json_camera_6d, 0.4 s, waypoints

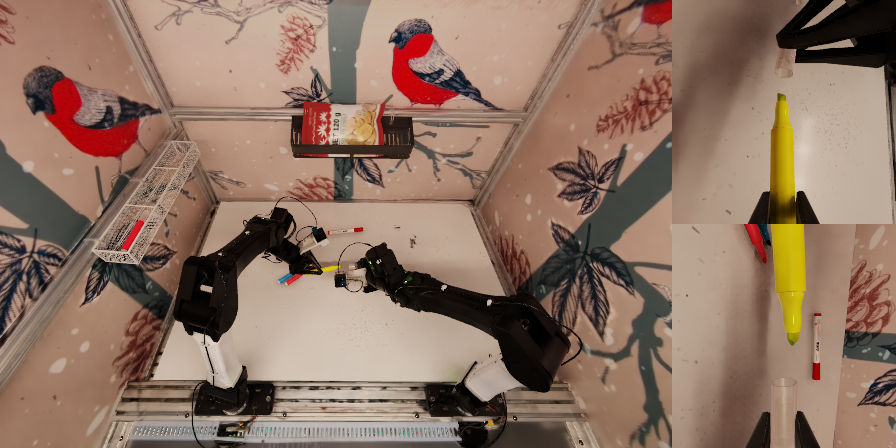R 70 134 852, -40 -10 91, -9 -99 -15, 15. L -56 141 838, 73 52 44, 22 44 -87, 14. Camera 874, 1 -64 -77
{"right": {"position": [0.070, 0.134, 0.852], "rotation": [-0.911, 0.139, -0.388, -0.087, -0.985, -0.149], "gripper": 0.015}, "left": {"position": [-0.056, 0.141, 0.838], "rotation": [0.647, -0.734, -0.206, 0.219, 0.438, -0.872], "gripper": 0.014}}

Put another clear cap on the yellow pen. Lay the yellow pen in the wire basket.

{"right": {"position": [0.069, 0.126, 0.845], "rotation": [-0.905, 0.135, -0.402, -0.068, -0.982, -0.176], "gripper": 0.000}, "left": {"position": [-0.056, 0.136, 0.834], "rotation": [0.644, -0.733, -0.219, 0.221, 0.452, -0.864], "gripper": 0.000}}
